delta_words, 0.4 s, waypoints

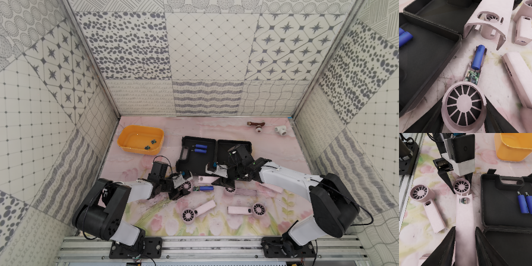R 76 777 368, -69 72 7, 8 -3 100, 32. L -59 855 366, 71 66 24, 34 -2 -94, 58. Camera 886, 1 77 64, 100 -1 0

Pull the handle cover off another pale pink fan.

R right 73 up 11 near 21 tipnear 2 cw 5 close 15 L right 2 up 1 tipaway 1 tipright 1 close 18
